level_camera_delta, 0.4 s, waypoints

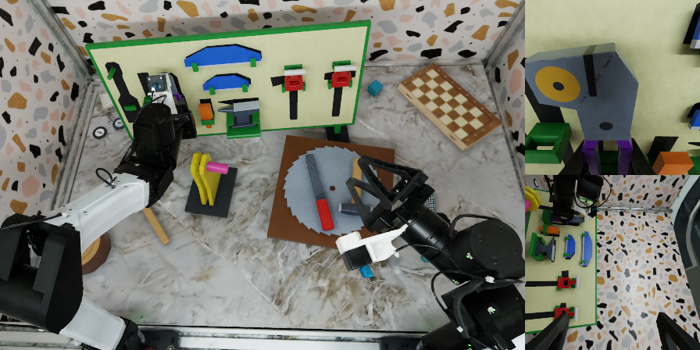R 113 514 245, -70 -10 71, 5 -100 -8, 84. L -236 674 510, -5 32 94, 100 -1 6, 33. Camera 860, -5 90 44, 100 6 0

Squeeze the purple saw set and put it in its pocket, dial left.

R499500499499501499500 L501523498494500502467
